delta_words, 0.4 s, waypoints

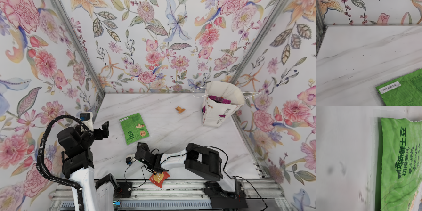R -123 774 299, -49 50 72, -24 -87 44, 25. L -317 539 327, 0 34 94, 100 0 0, 94. Camera 799, 0 77 64, 100 0 0

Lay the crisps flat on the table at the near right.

R right 3 down 10 away 7 cw 1 tipleft 1 open 1
